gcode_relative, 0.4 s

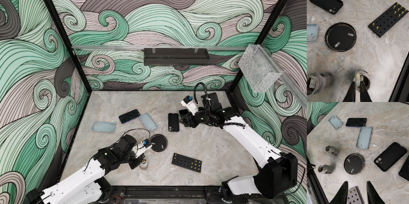R 310 -93 236, 31 66 -68, 70 -65 -31, 29. L 160 117 125, 33 -54 -78, -86 -51 -1, 9. Camera -135 62 908, 64 0 -77, 0 -100 0

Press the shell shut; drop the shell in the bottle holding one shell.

T1 G91 G1 X-0.3 Y-0.5 Z-0.1 A0.1 B-0.2 C0.3 S29.7
T2 G91 G1 X-1.1 Y2.9 Z-10.2 A7.3 B3.9 C-1.6 S7.3
